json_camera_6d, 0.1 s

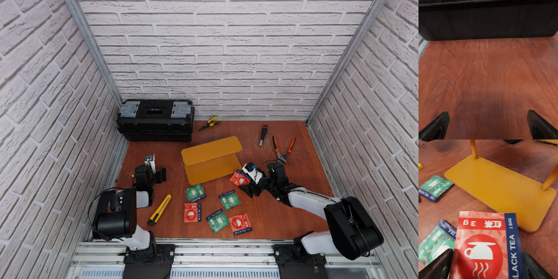R 171 197 926, -67 2 75, 59 -61 54, 78. L -284 148 990, -8 -37 93, 100 1 9, 89. Camera 931, 0 -61 -79
{"right": {"position": [0.171, 0.197, 0.926], "rotation": [-0.464, -0.793, -0.395, 0.585, -0.609, 0.535], "gripper": 0.078}, "left": {"position": [-0.284, 0.148, 0.990], "rotation": [0.040, -0.930, -0.366, 0.996, 0.008, 0.088], "gripper": 0.089}}

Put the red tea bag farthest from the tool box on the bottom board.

{"right": {"position": [0.158, 0.156, 0.950], "rotation": [-0.306, -0.855, -0.419, 0.795, -0.471, 0.381], "gripper": 0.073}, "left": {"position": [-0.284, 0.148, 0.990], "rotation": [0.040, -0.929, -0.367, 0.996, 0.008, 0.088], "gripper": 0.089}}
